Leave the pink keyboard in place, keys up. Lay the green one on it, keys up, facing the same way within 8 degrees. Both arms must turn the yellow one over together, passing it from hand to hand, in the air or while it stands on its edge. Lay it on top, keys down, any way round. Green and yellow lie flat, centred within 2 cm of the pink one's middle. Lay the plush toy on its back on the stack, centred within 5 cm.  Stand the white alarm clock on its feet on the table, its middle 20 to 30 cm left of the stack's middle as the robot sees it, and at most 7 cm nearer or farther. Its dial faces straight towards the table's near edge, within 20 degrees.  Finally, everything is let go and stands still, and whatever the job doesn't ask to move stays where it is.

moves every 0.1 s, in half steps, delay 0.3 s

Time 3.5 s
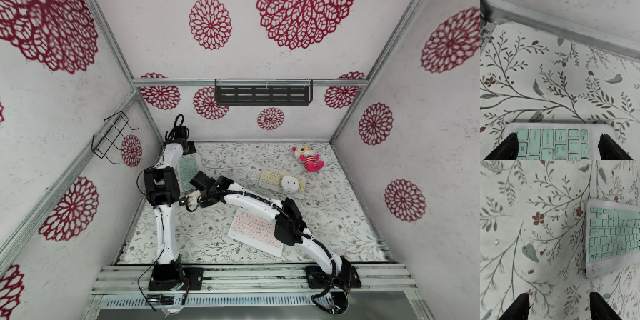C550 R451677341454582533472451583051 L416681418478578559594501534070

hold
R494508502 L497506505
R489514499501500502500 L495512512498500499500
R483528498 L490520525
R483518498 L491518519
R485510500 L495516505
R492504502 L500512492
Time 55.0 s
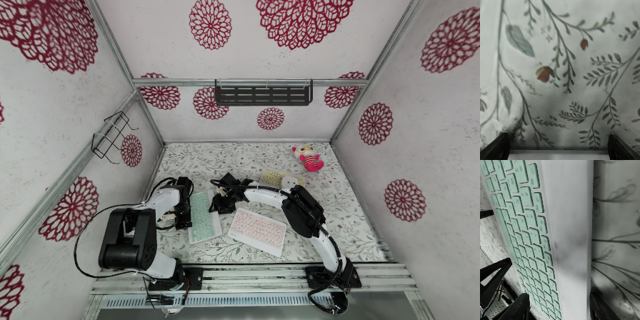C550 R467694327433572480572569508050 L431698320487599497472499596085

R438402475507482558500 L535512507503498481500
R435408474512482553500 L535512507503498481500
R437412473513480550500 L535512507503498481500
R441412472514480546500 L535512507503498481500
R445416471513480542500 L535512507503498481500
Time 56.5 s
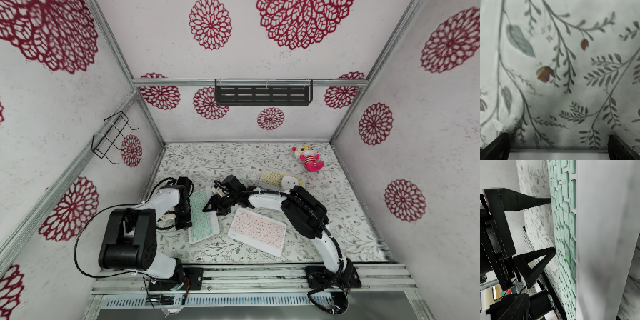C550 R459686323415546474546589506051 L431698320487599497472500596085

R501486510 L535512507503498481500
R501486510 L535512507503498481500
R500490508 L533512508503498481500
R502498506 L535512507503498481500
R501502504 L535512507503498481500
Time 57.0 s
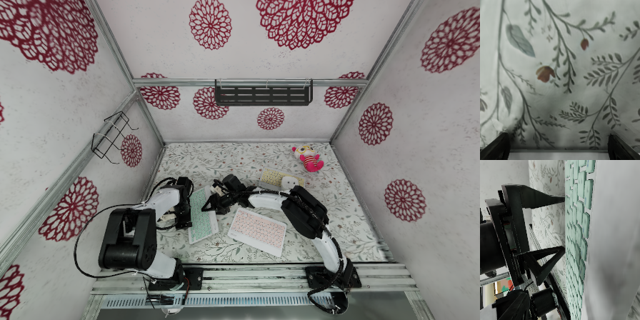C550 R458683323414542473542590508051 L431698320487599497472500596085

R501502504 L533512508503498481500
R501504502 L533512508503498481500
L533512508503498481500
R501504502502500499460 L526510506502498485500
R501504502502500499460 L519508503501500487500
R502510501501498502469 L509498496498500492500
R506514500501498504489 L501488489497500495500
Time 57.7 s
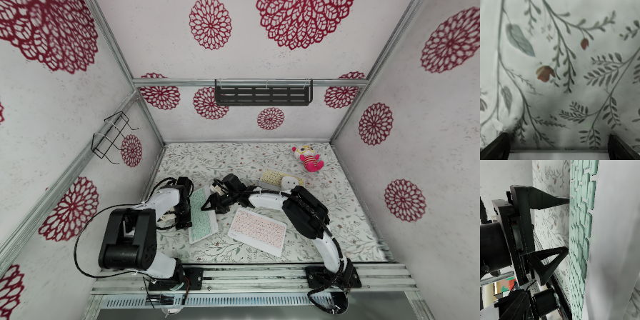C550 R458682323413542474541591509041 L431698320488599497472500596085

R506508498498496509494 L508448490501506487500
R505504497498494509495 L512410489505510480500
R506482498496496507495 L518376499525528479500
R508462500495498503495 L523364508543544483500
R507434513495510505495 L535374499553560488500
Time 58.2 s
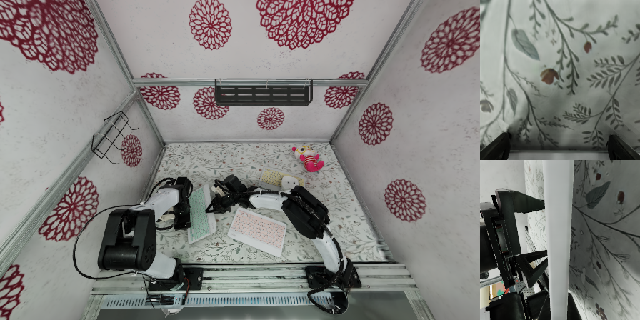C550 R460685324414545475544589510007 L431696319489599496474501597085

R509410525498524509495 L540382496558570491500
R516404539499546513495 L545392497563576494500
R523416548499562513495 L548402494565580495500
R528434551494572518495 L552412495567582497500
R526442553492576523495 L556412500573584495500
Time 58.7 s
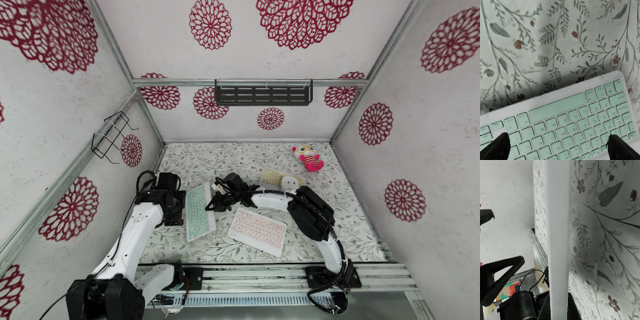C550 R461678324412544480543590507007 L434670320500595532501468595085

R528442553490578532495 L559412503578586496500
R525432547490576540495 L559410505582588497500
R527420547487578553495 L563410504593594500500
R532410552486582566495 L564408500601598500500
R531414548487576568495 L556424500591586501500
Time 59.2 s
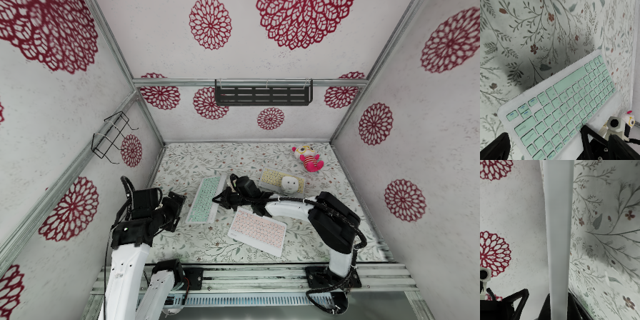C550 R469670331410540518538591485007 L440655317522575563535434566085

R532420543486568566495 L548434500579572502500
R523432531491548554495 L537448501559550503500
R516446521497534542495 L527460501540532502500
R510454514500520531495 L519466501529520501500
R506466509502512522495 L513470503523514500500
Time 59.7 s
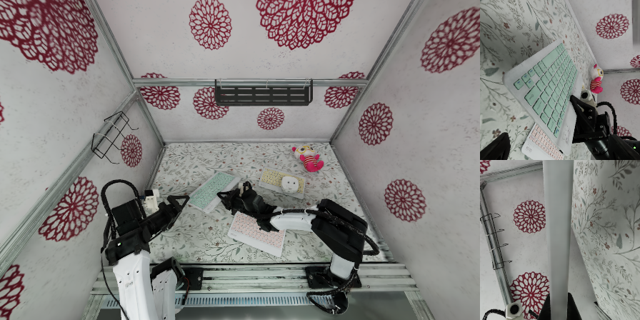C550 R474664335418523552505594467007 L445647317550545574551416517085

R504474507503508518495 L511474503519512501500
R503478503504506514495 L509474504517510502500
R501480502504504514495 L507476502516508500500
R501482502503502512495 L509474502516508500500
R500484500503502510495 L507478502515508500500
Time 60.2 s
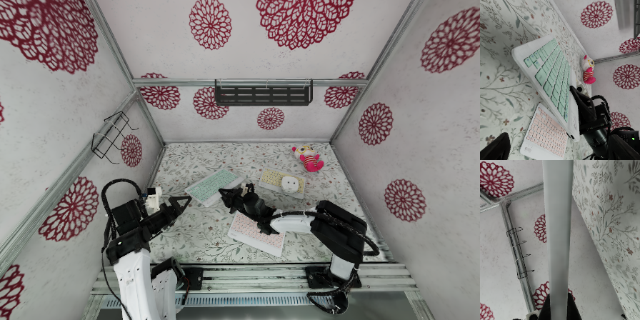C550 R475660337422515560491593465007 L447646317556539573552415506085

R500488500502502508495 L506484500511506501500
R500496500 L502490499506502500500
L500494500
R498504501
R498508501
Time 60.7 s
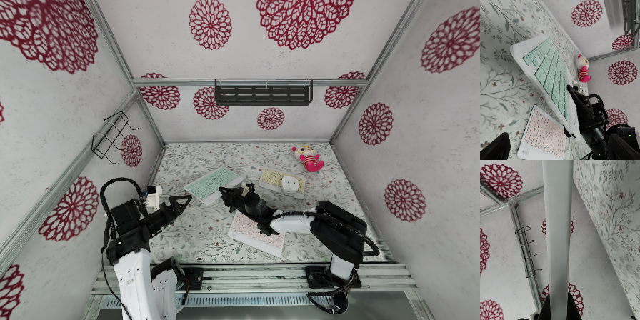C550 R476657338422510562486593467007 L448643317559535573552415498085

R498508501
R498510501
R498510501
R498508501
R498508501
R498508501
R498508501
R500508500
R500504500
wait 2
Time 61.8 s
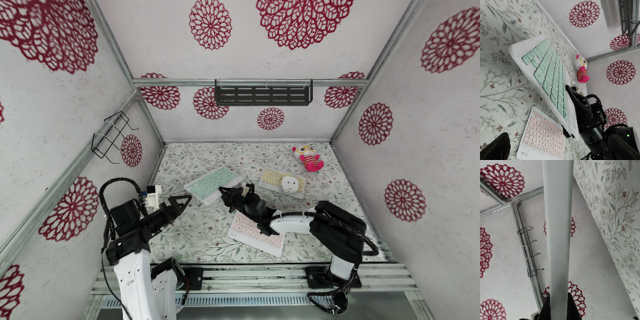C550 R476657338422509562485593467007 L448642317559534573552415497085

L498502509494494493476
L496502518488488487476
L502508531478482473487
L508516539471478460500
L516524545465476453500
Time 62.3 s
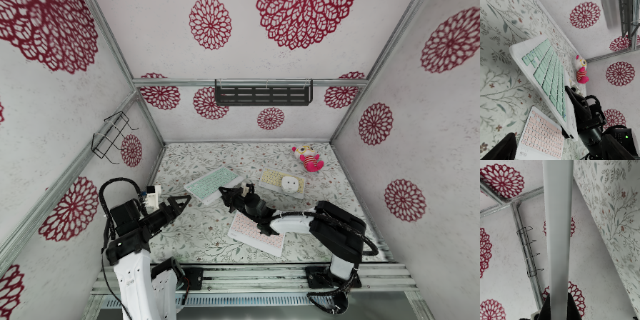C550 R475657338422509562485593467007 L448642317558534574551414499068

L516524552465474453500
L516520552473478461500
L513516550480480470500
L514514546487484481500
L517512543492488486500
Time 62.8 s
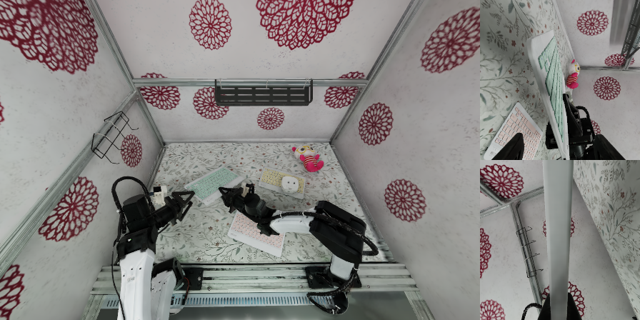C550 R476658338422510562485593467007 L452647323560534572529406521061

L517514533494492491500
L512516524496496493500
L506508515
L503504510
L502500508
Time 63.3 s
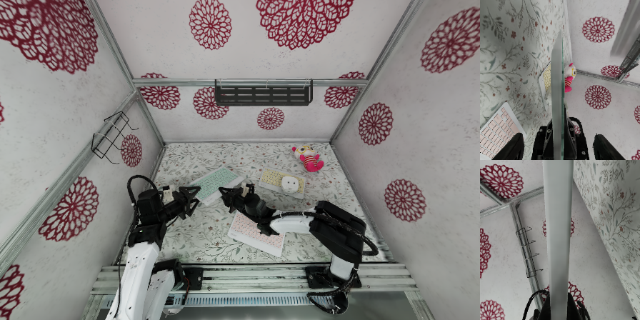C550 R476658338422510562485593467007 L456651329561535571515407533061

L502502506
L503504503
L503506503
L502506501
L501504502
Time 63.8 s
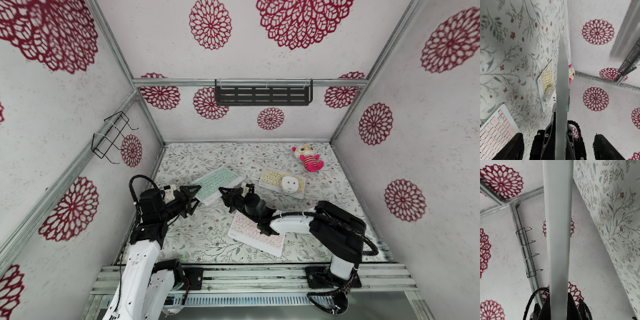C550 R476658338422510562485593467007 L456651331560534572513407533061

hold
hold
L500500500501500502460
L500500500498500501460
L500498500498500501460
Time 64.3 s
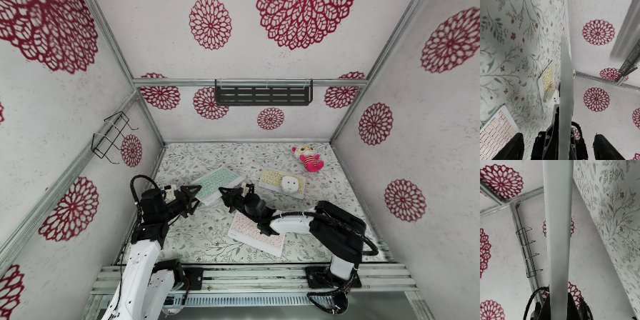C550 R476658338422510562485593467007 L457652331560535572514407533061

L499498498500500500478
L499498498500500500493
L499498498500500500495
L499498498500500500495
L499498498501500502495
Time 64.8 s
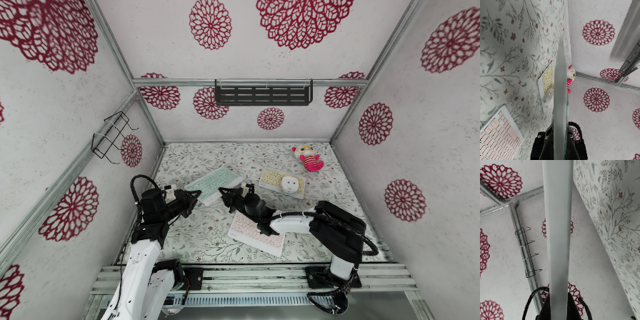C550 R475658337422511562486593467007 L457652331560535572514407533006

hold
hold
hold
hold
hold
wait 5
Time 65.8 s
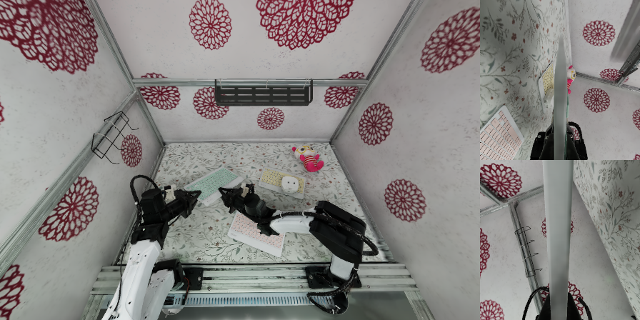C550 R475658337422511562486593466007 L457652331560535572514407534007

hold
R501498502502500499540
R501498502502500499540
R511500493500500500531
R521510484497500497506 L502488506
R544514464496500493500 L502486506505500497495
R565514450494498491500 L502486506505500497495
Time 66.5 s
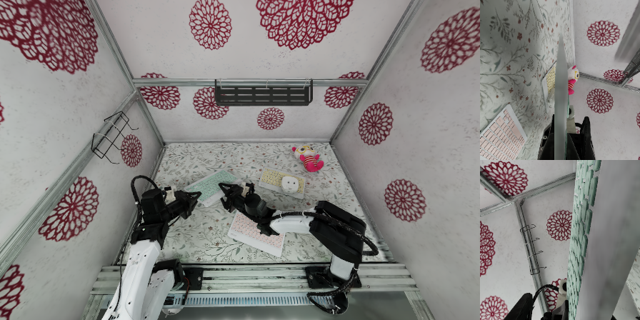C550 R475655337422506562483594469047 L456654330559538571515408536007

R583532445492492477500 L508492500504508501495
R590548448490486461500 L517498494503514503495
R606574472488480439500 L536506480499534511495
R623600497483474420500 L554510469498550515495
R653616524480474400500 L576512459498572517495
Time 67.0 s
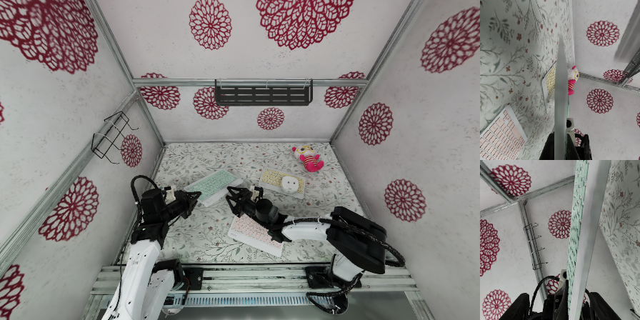C550 R486654331422507562485594470051 L456654331559537571516408535007

R673630527476470386500 L590514449499586519495
R671624521474466385500 L593516445499590513495
R664610511473464389500 L588514440502586508495
R660602504470464394500 L583514437502584499495
R662600503469466397500 L581512437502582493495
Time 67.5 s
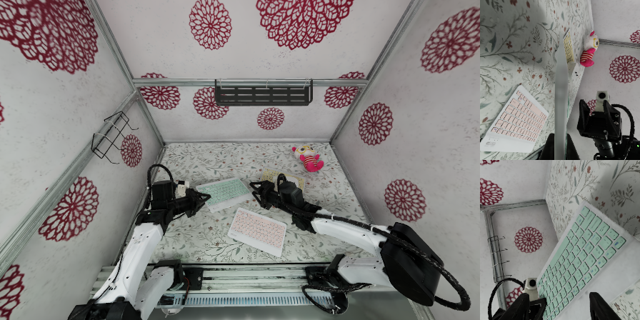C550 R514658340430539560527592472051 L468657328575547546538412528007

R667602508467470397500 L583508437500582485495
R670596509469472397500 L582506435499580480495
R657582508470476409500 L582504435495574474495
R645568508472482418500 L580502436492570471495
R604554495475488443500 L562496446489552474495
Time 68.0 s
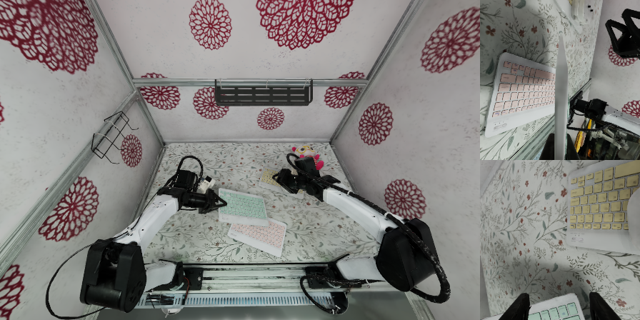C550 R545666354459575552577559475051 L485662322586550504550413502007

R570546484476494463500 L545492457486536479495
R538536471476496479500 L522482465485520483495
R523530469478500487500 L509478471482510486495
R517526469478502493500 L503478472480504489495
R515526469478502495500 L502480475477502490495
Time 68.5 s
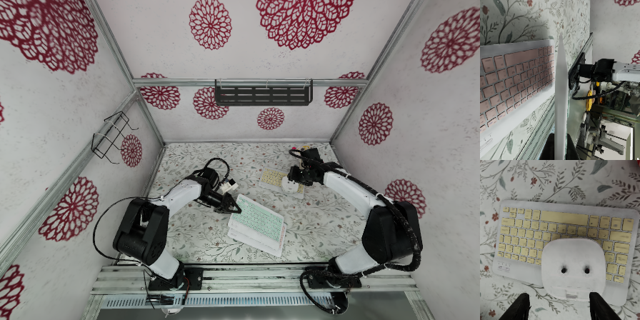C550 R565672362487587547595525480051 L499667316586544473540411481007

R513526470479502497500 L502482475477502492495
R513528470479504497500 L502482475477502492495
R511526470481504499500 L500482477480500493495
R507518473484502500500 L499486482482500494495
R503510481490502501500 L499490488487500497495
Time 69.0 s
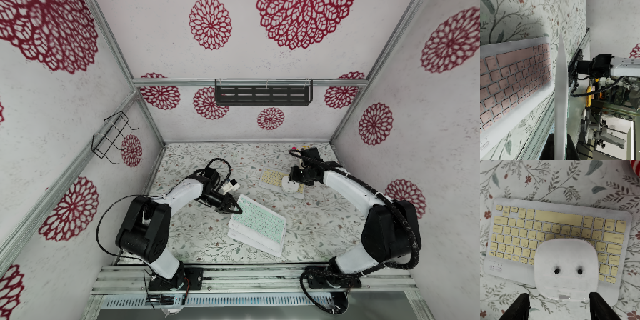C550 R567673362490588545596521481051 L499666315586542471537410480007

R501506487492502500500 L500494492491500498495
R498502494
R498500499
R496500499
hold
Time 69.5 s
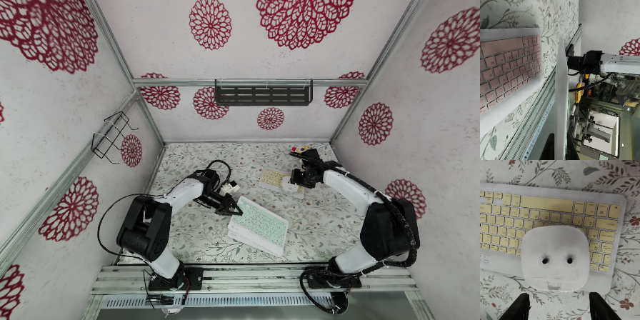C550 R568675358491592539596518479051 L500664313587537467534407487007

hold
hold
hold
hold
hold
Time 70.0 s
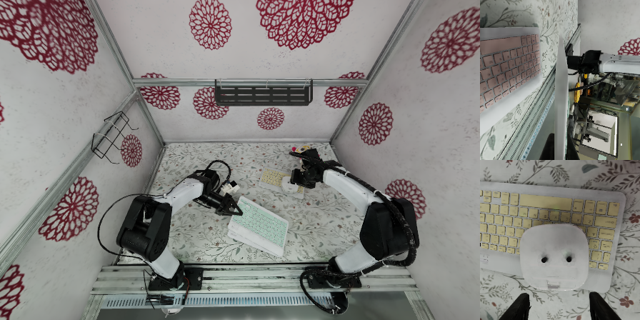C550 R569675358492592538596518478051 L500664313587536467534407488006

hold
L497510505
L496518509504500501495
L496534516
L496546518508500500495
L497552511506500500495
L493554506
L494548500502500501495
L493544498
L493534498
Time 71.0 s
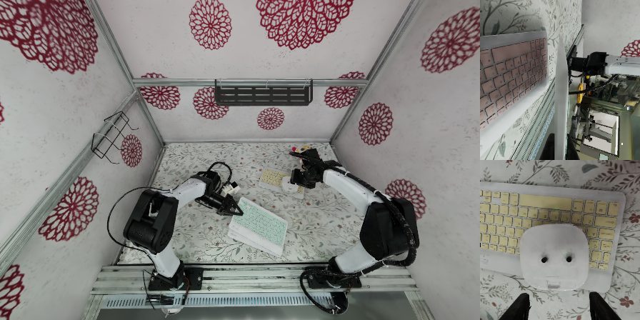C550 R569675358492592538596518478051 L500670315587536466534407487006

L493526496501500502495
L491518496
L491514496
L493512496
L493510496
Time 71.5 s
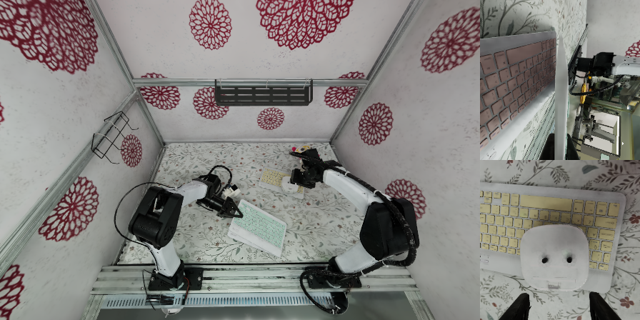C550 R568675358492592538596518478051 L500675315587536466534407487006

L493512496
L493510496
L495508497
L498506499
L498504499
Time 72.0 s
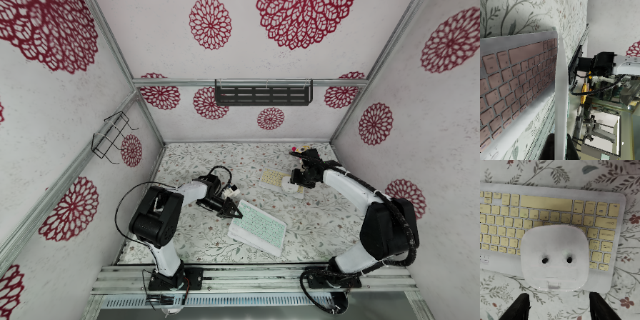C550 R568675358491592538596518478051 L500676314587536466534407487006

L498504499
hold
hold
hold
hold
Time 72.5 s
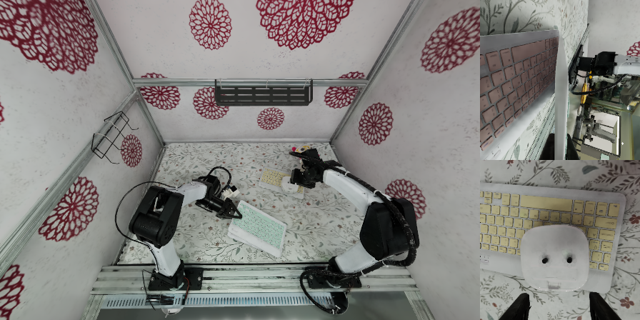C550 R568675358491592538596518478051 L499676314587536466534407487006

R497500503500498500540 L501504502501500502540
R491500506500496500540 L501506502501500504540
R488500509500494500523 L499514502503498512531
R487498512 L497522505505498519506
R487492512502494501500 L495536505511498532500
R488490509504494501500 L496544507517498543500
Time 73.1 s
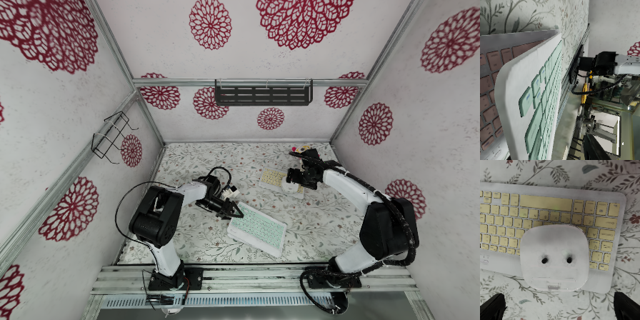C550 R568676358492592538596518478091 L499677314587537466534407487046

R491490506 L497546505520498546500
R491490506 L500544506522498546500
R491492506 L494536508520498538500
R493492506 L488532509516500531500
R493492506 L478522512514500521500
